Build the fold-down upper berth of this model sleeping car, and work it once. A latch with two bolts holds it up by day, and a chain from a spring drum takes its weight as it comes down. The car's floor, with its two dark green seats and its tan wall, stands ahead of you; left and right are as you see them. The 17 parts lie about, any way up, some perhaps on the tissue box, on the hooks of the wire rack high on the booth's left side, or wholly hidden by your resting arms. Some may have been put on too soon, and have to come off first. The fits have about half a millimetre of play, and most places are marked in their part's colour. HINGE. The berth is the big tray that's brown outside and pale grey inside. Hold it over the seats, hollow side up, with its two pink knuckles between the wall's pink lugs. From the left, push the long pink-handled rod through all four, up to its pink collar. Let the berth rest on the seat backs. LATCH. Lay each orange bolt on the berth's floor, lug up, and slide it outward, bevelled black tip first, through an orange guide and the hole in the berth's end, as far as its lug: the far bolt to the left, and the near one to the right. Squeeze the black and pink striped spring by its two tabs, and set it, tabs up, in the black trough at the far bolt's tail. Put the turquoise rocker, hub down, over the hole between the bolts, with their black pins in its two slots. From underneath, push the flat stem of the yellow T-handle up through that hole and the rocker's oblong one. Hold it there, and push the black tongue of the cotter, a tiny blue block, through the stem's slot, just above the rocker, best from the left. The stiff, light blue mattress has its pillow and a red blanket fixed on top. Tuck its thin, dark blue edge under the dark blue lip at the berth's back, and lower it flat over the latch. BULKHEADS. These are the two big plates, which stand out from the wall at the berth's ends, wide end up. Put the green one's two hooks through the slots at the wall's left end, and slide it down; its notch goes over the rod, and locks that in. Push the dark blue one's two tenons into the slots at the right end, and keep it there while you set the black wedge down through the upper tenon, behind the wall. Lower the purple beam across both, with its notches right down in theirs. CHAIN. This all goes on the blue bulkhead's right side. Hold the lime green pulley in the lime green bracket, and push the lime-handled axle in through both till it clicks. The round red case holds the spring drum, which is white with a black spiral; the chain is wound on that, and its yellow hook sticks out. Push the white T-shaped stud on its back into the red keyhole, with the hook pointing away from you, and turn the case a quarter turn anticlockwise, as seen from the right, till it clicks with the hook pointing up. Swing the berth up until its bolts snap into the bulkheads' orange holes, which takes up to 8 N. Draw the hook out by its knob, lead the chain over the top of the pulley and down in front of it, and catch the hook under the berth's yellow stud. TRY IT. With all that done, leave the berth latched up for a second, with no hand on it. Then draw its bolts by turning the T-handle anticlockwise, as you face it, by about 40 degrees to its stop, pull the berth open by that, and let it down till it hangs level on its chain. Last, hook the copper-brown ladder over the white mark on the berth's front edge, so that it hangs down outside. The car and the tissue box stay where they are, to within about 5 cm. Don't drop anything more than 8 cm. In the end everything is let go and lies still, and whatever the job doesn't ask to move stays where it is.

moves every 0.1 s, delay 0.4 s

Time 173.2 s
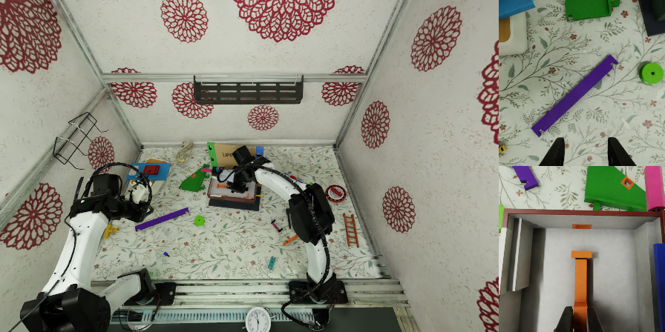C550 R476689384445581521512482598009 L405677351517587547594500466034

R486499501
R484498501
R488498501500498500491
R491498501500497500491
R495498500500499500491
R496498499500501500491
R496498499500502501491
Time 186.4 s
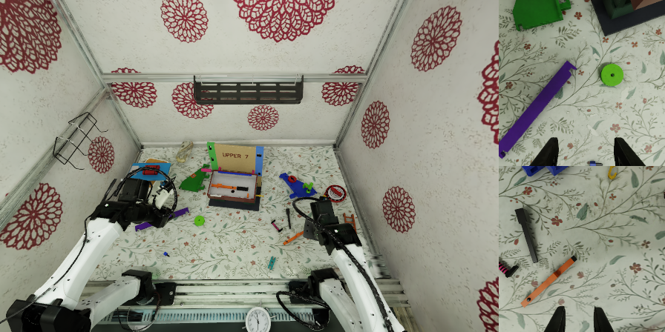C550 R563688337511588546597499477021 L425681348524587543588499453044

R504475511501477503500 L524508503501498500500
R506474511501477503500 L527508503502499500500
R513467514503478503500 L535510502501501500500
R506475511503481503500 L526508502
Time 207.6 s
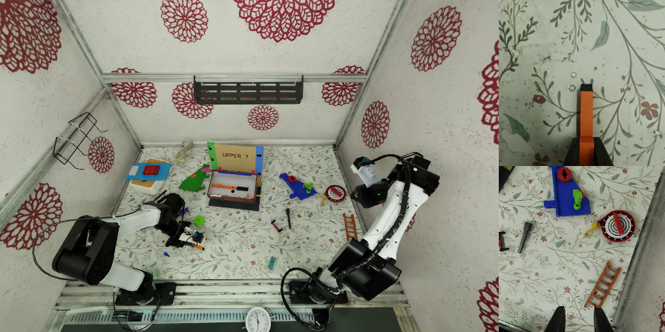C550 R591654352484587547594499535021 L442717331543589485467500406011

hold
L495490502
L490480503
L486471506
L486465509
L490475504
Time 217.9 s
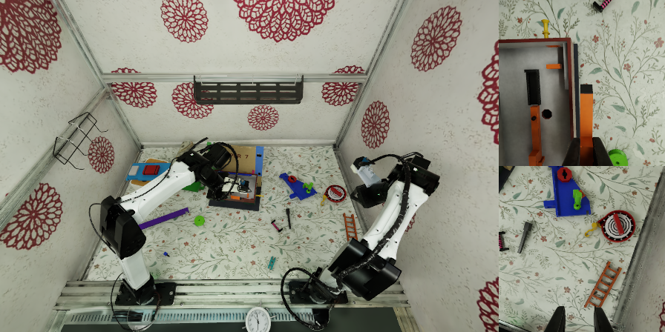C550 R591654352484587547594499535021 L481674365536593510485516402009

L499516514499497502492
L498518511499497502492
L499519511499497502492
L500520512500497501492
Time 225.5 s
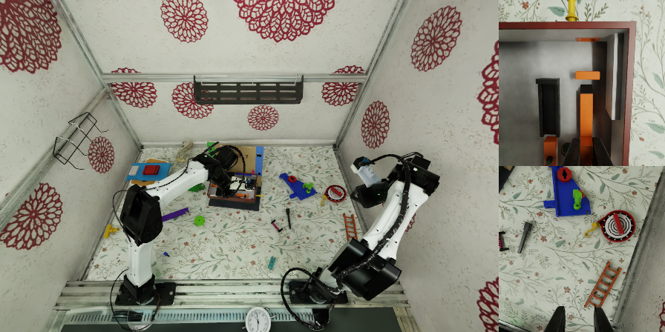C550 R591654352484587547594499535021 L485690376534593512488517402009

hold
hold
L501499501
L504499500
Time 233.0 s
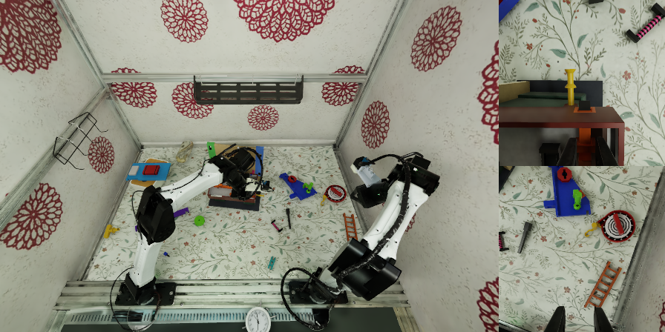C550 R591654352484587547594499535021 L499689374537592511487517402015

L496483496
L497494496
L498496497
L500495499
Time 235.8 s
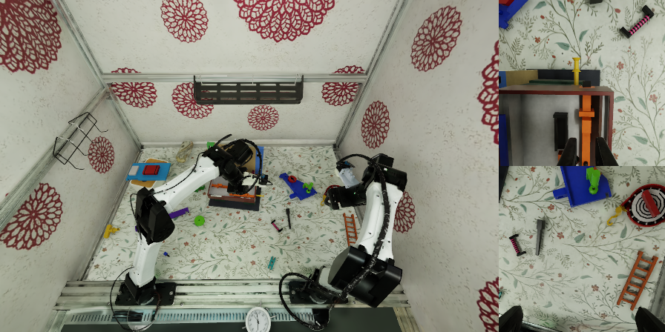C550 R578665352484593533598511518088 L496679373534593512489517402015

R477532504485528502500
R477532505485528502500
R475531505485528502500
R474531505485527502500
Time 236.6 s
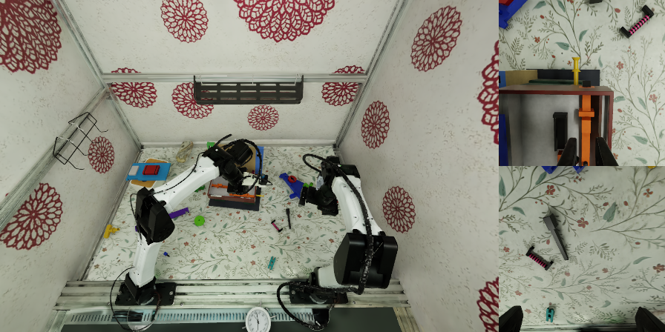C550 R558683354485599507594516470088 L496679373534593512489517402015

R470529502486524503500
R473525501487522503500
R477521500489518503500
R484514499492513502500
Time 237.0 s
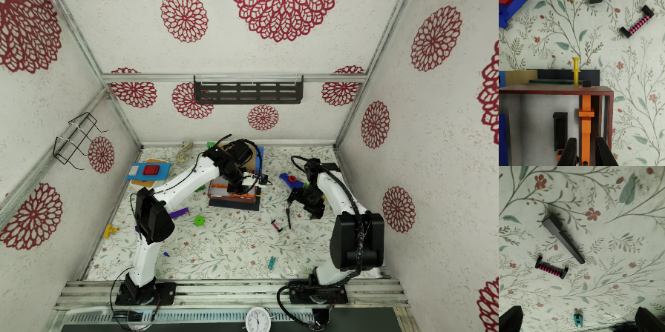C550 R550693355484599496584512448088 L496679373534593512489517402015

R487512498493511502500
R488511497493509501500
R488513497493508501500
R489512497493507501500
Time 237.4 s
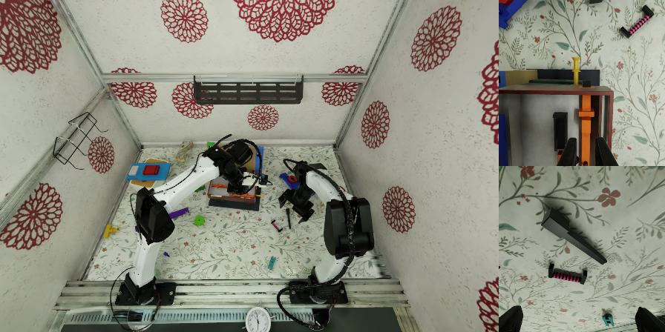C550 R542700356479597487573507432088 L496679373534593512489517402015

R490511497494506500500
R491510496494505500500
R491510496495505500500
R492509496495505500500
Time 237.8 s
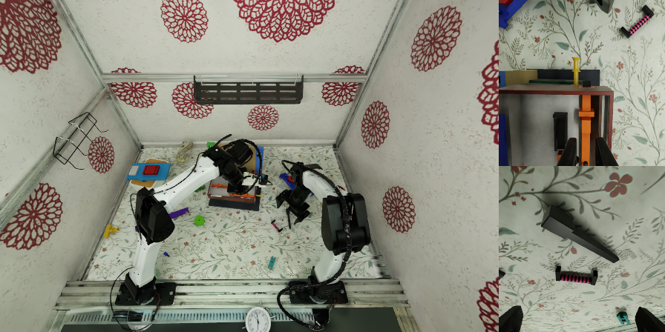C550 R538703357475596485566505425088 L496679373534593512489517402015

R494507496495504500500
R496506495496502500500
R498505495496501499500
R498504495497500499500
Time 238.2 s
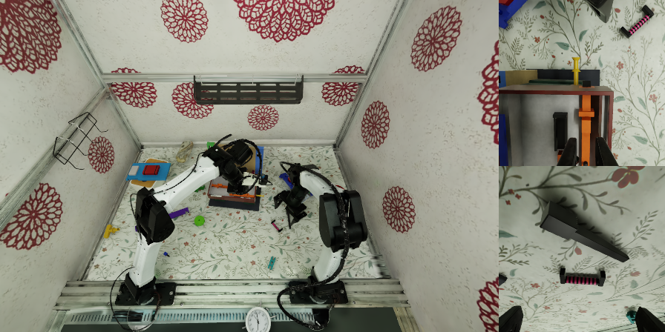C550 R536705357473595483562504422088 L496679373534593512489517402015

R499504495497500499500
R499504495497500499500
R499504495
R499503496
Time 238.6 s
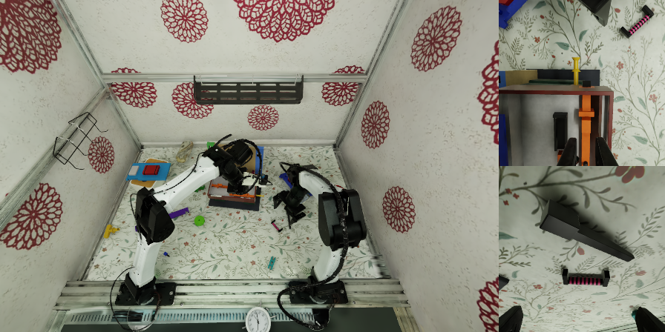C550 R535706358472595483560503420088 L496679373534593512489517402015

R500501496
R501501497
R501500498
R501500498
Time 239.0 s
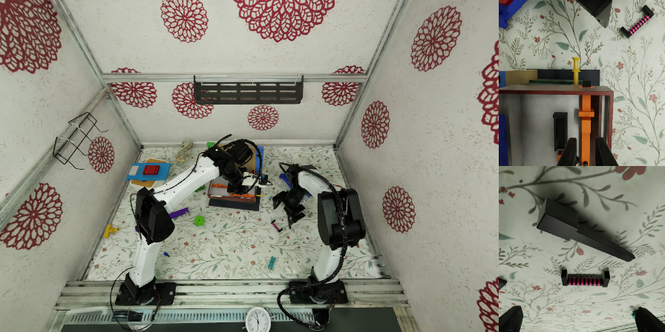C550 R535706357473594481560502420088 L496679373534593512489517402015

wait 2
R498509496500500499500
R495516494501500498500
R493520494
R493518501504500498500
R495514507505501499500
R496512508505501499500
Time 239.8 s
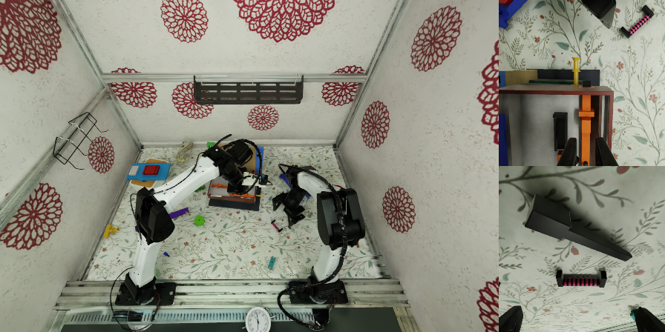C550 R534708355473594479560499420088 L496679373534593512489517402015

R497511507505501499500
R497510506504500499500
R497510506504500499500
R498510507504500499500
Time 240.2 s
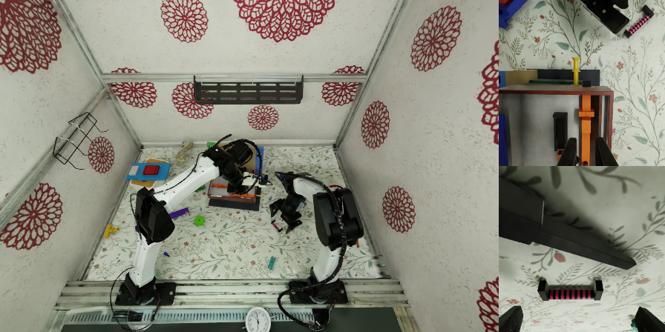C550 R532713352474594478560498420088 L496679373534593512489517402015

R498510506503500499500
R499507506503500499500
R500504507503500499500
R500502506503500499500
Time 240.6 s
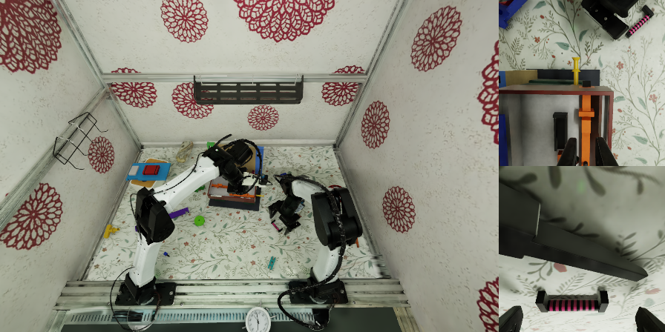C550 R531716351474594479560498420088 L496679373534593512489517402015

R501502506503500499500
R501502506503500499500
R501502505503500499500
R501502504
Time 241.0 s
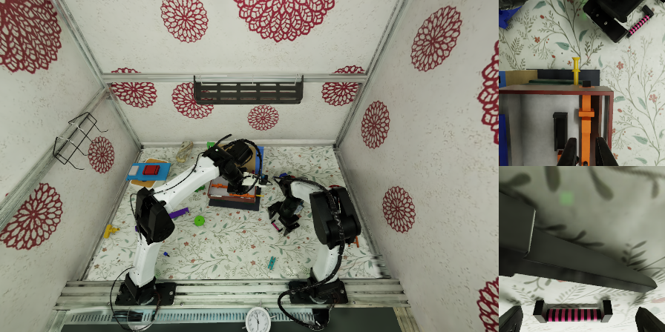C550 R531718351474594479560498420088 L496679373534593512489517402015

R501501503
R500500502
hold
hold
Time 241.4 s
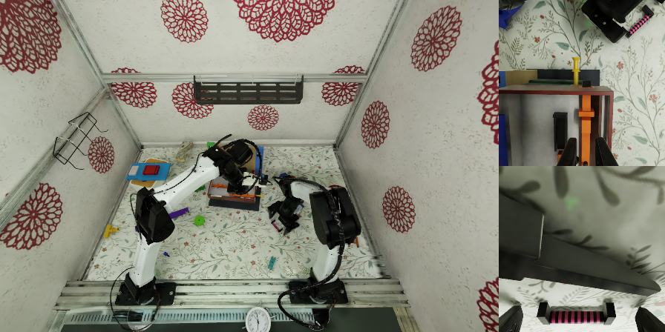C550 R531718352474595480559499420088 L496679373534593512489516402015

hold
hold
R500499500500500500460
R500499500500500500460
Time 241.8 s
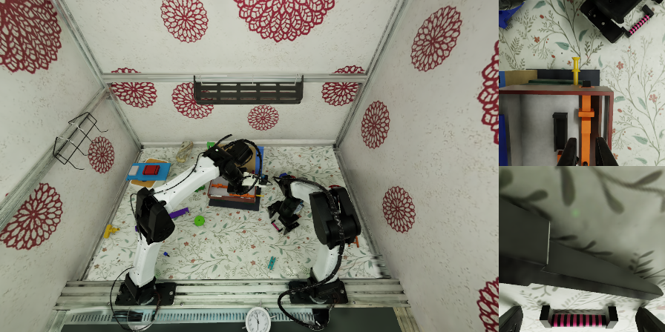C550 R531718353475595481560500420088 L496679373534593512489516402015

R500499500500500500469
R500499500500500500489
R500499500500500500494
hold
hold
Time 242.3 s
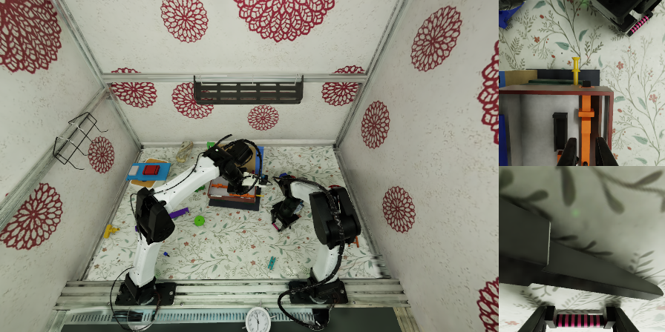C550 R531718353475595481560500420047 L496679373534593512489516402015

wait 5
R500488500
R500477500
R500466501
R499460502
R500470500
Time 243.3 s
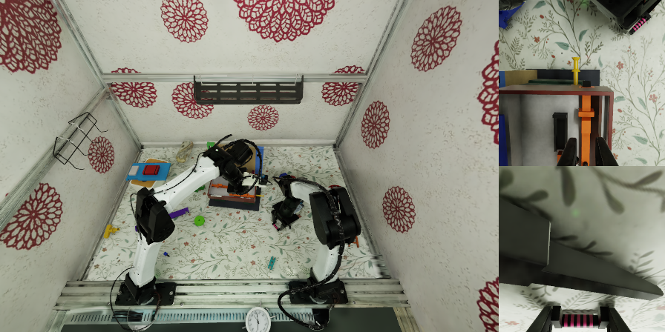C550 R531718353475595481560499420041 L496679373534593512489516402015

R501483497
R502493495
R501495497
R500495500
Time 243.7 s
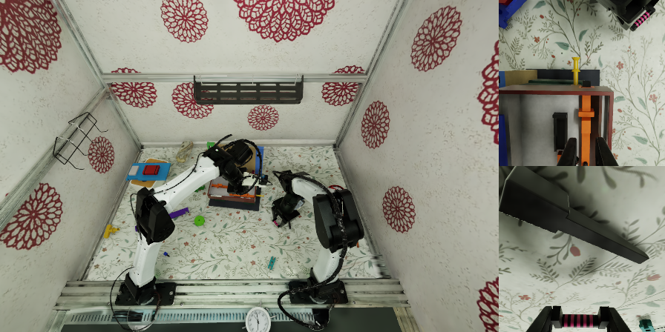C550 R530710354475595482560500420041 L496679373534593512489516402015

R500496501
R499496502
R499496503
R500498503
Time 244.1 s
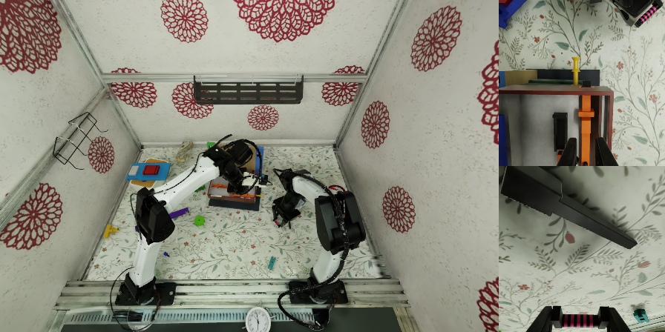C550 R531708352476595480560498420041 L496679373534593512489516402015

R500499502
hold
hold
R500501501506497496500
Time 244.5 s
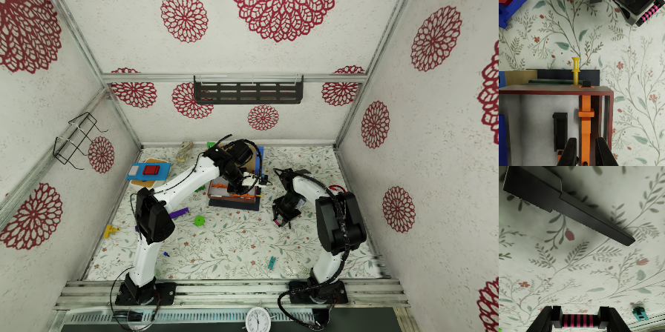C550 R531707352475595481560499420041 L496679373534593512489516402015

R499501502513495491500
R499502501518493487500
R501504500520494485500
R503506501521495484500
R505507503522496484500
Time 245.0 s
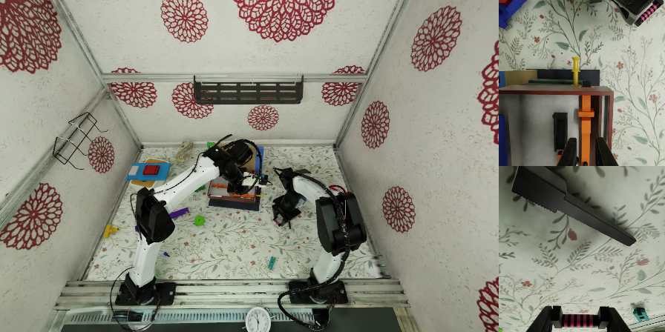C550 R531707353477596483561500420041 L496679373534593512489516402015

R505507504523496483500
R505505505524496483500
R504504506525496483500
R503503507526496484500
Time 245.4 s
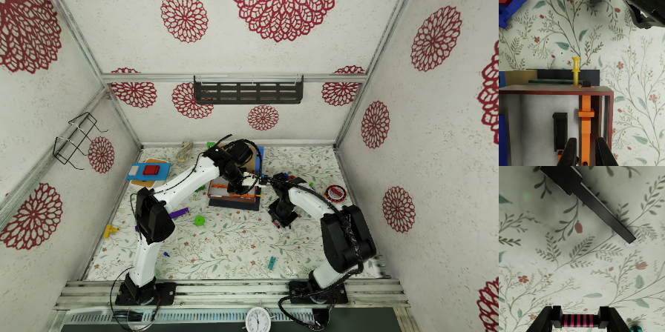C550 R529706350491600500569506428041 L496679373534593512489516402015

R505502509526497484500
R505501510526497484500
R505500513527497484500
R505499513527497484500
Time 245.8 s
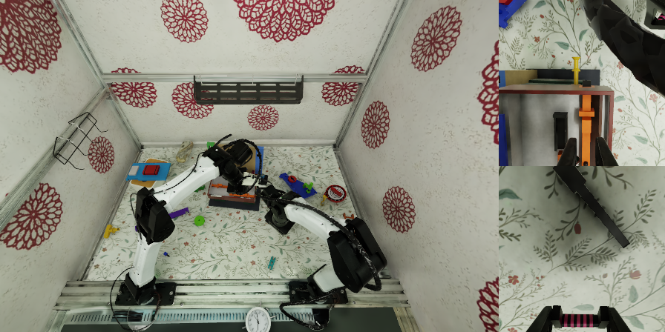C550 R529707347505598520576509436041 L496679373534593512489517402015

R505498515527497485500
R504496517528497485500
R503495519528497485500
R503496519528496484500
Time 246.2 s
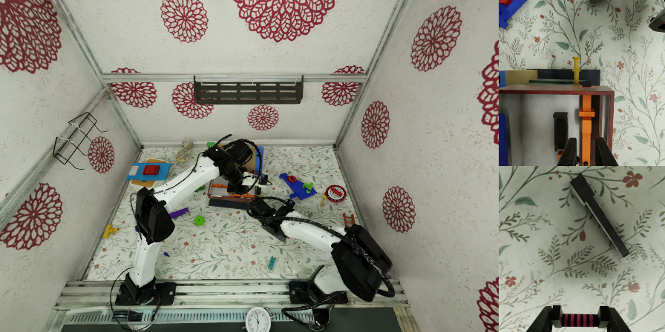C550 R529708346517590540583509445041 L496679373534593512489517402015

R503497522528496484500
R503496524528496484500
R502493531528495484500
R500491536528494484500
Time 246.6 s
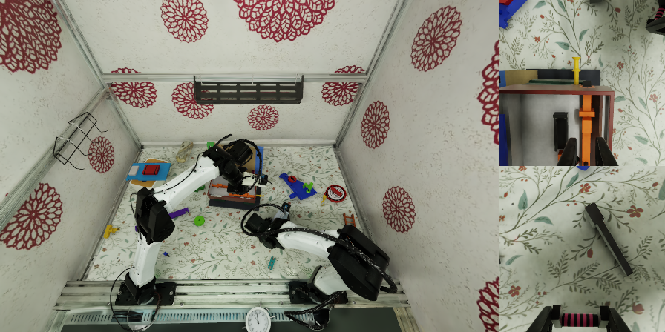C550 R529708348525575561588508453041 L496679373534593512489517402015

R499491529522495488500
R498493526519497491500
R498496524516499493500
R501501521514500494500
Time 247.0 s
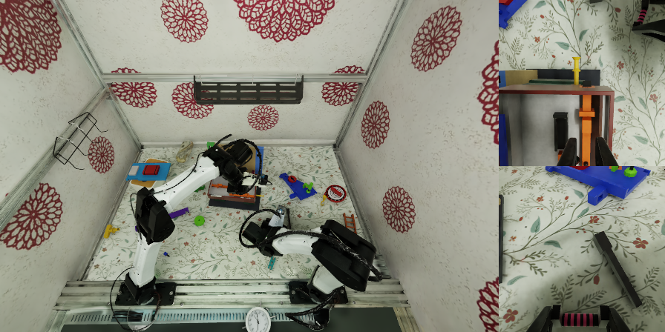C550 R529709354530556577592504461041 L496679373534593512489517402015

R503504514510500495500
R503502509509501498500
R503502506507502499500
R505504504506502499500
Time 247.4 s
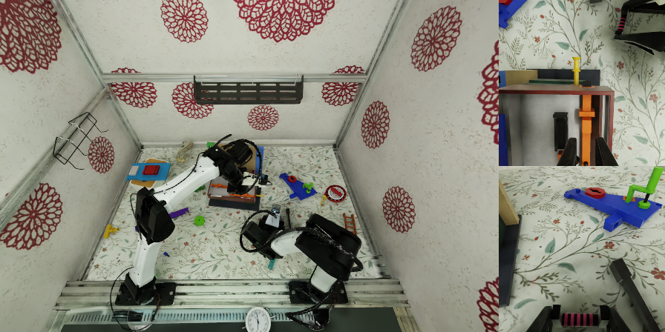C550 R528710361530542585594500467041 L496679373534593512489517402015

R507507502504502499500
R507508501504503499500
R508506501503503499500
R508503501503503499500
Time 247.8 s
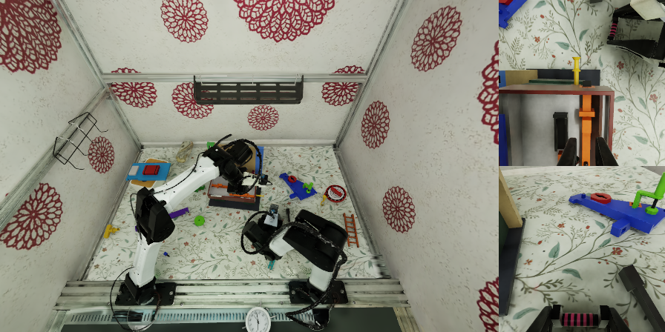C550 R527712363529538588595500468041 L496679373534593512489517402015

R507501501504503499500
R507501500503503499500
R508501500503503499500
R508501500503503499500
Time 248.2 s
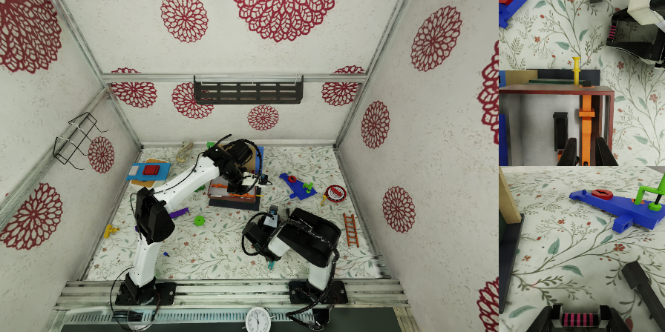C550 R527714364529537588595500469041 L496679373534593512489517402015

R507501500502502499500
R506501500
R503499500
hold
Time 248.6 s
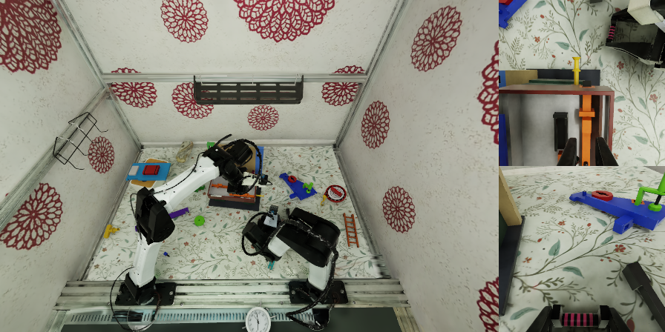C550 R527714364530536588595501468041 L496679373534593512489517402015

hold
hold
hold
R500503500
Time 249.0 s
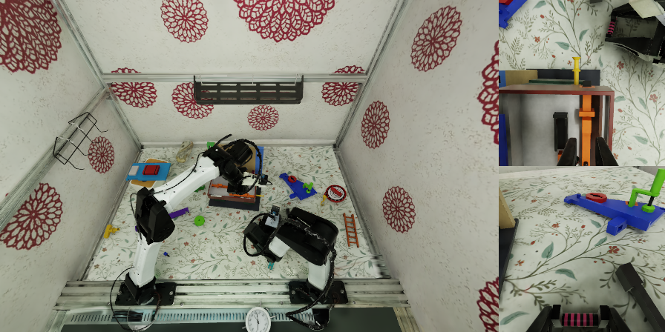C550 R529714364531534589594501466041 L496679373534593512489517402015

R500505500
R499506500
R499507500
R499506500
R499506500
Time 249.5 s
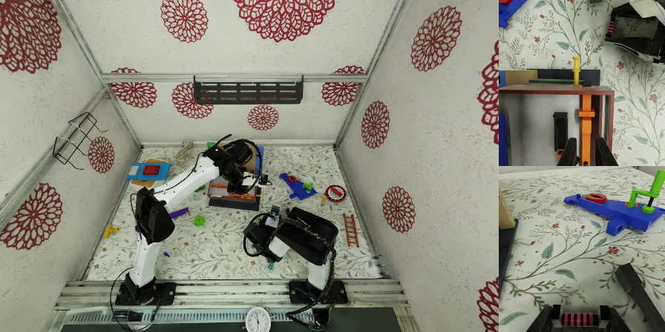C550 R529714364531534589594501466041 L496679373534593512489517402015

R498506500
R498506499
R498506499
R498506499
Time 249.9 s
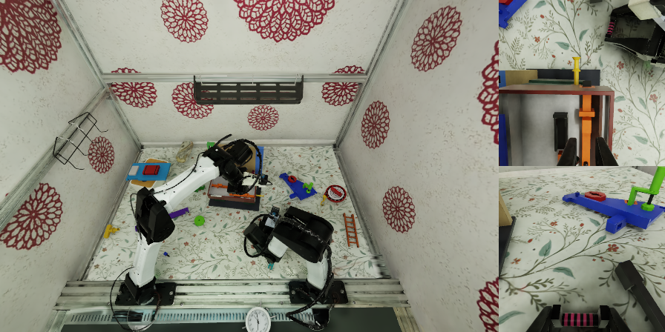C550 R529716364532533589594500466041 L496679373534593512489517402015

R498506499
R498506499
R498506499
R500500500500500500500
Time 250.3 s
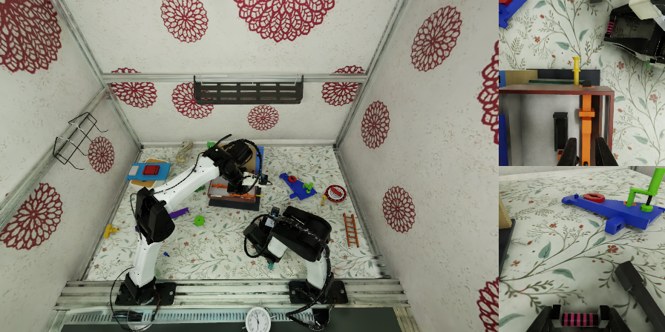C550 R529716364533532589594501465041 L496679373534593512489516402015

hold
hold
hold
R500500500500500500534
R500500500500500500534
R500500500500500500519
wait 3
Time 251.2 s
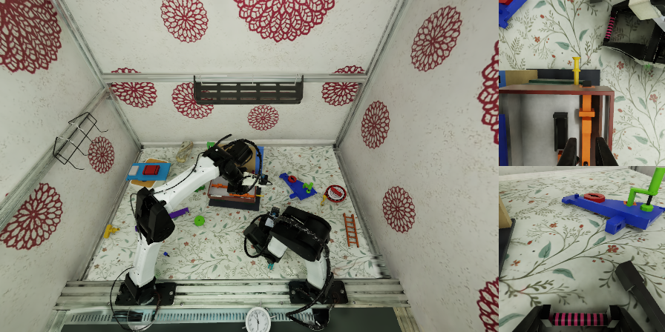C550 R529716364533532589594501465064 L496679373534593512489516402015

hold
R497495492
R495493486
R494491482
R494489487503501502500
R497488490503503501500
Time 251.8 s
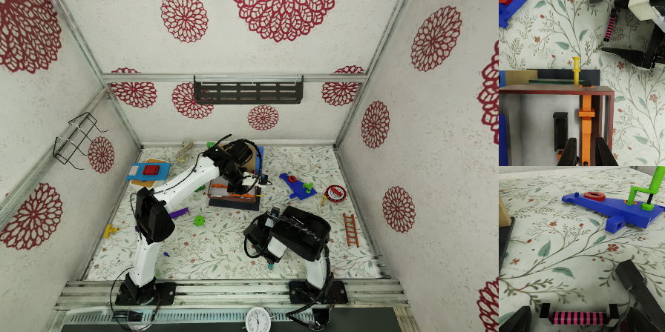C550 R529716364533533589594500465074 L496679373534593512489516402015

R498488491504503501500
R496487491504502501500
R496487491504502501500
R497487492504503501500
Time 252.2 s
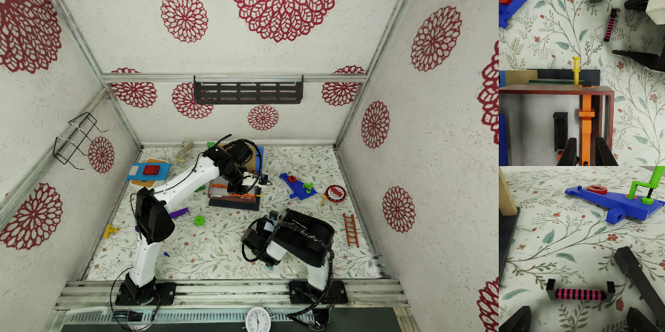C550 R528716359531535588594499467074 L496679373534593512489516402015

R496486493505503501500
R497486493505502501500
R499487495505502501500
R500488497505502501500
